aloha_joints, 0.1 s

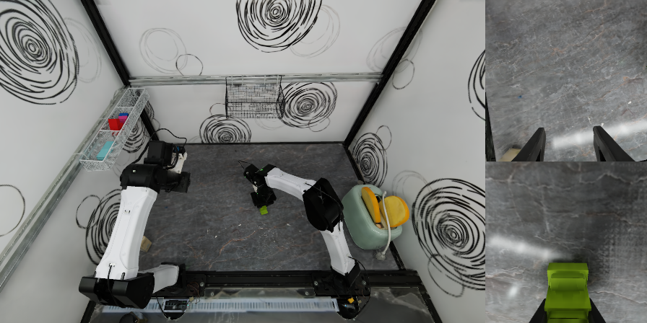R joints 41 127 99 -64 1 23, 316 -34 28, -2 -2 -100, 29 -96 1, 31. L joints -4 72 88 -76 3 4, 280 276 286, 49 -9 -87, -17 -99 0, 44. Camera -125 55 885, 64 0 -77, -1 -100 -1
[-0.076, 1.259, 1.538, -1.328, 0.046, 0.074, 0.48, 0.709, 2.217, 1.734, -1.122, 0.012, 0.410, 0.34]

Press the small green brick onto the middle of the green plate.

[-0.076, 1.259, 1.538, -1.328, 0.046, 0.074, 0.48, 0.722, 2.205, 1.712, -1.092, 0.014, 0.417, 0.00]
